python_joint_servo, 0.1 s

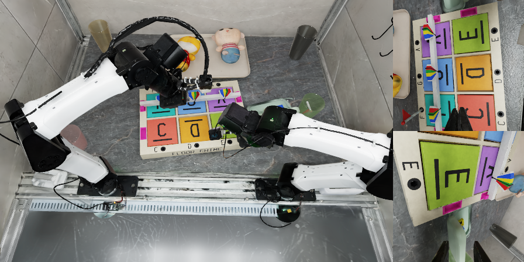R joints 65 62 48 -58 33 -42, 176 -149 156, 59 0 -80, 79 19 58, 27. L joints -50 81 85 -65 4 39, 213 41 250, 25 -41 -88, -97 -6 -24, 0. Camera -197 -1 840, 45 1 -89, 2 -100 1
right.servo_j([1.129, 1.076, 0.837, -1.013, 0.571, -0.733])
right.gripper.move(0.027)
left.servo_j([-0.871, 1.422, 1.475, -1.126, 0.064, 0.683])
left.gripper.move(0.000)

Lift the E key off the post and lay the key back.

right.servo_j([1.423, 1.345, 0.770, -0.954, 0.950, -0.181])
left.servo_j([-0.841, 1.537, 1.458, -1.015, 0.161, 0.854])
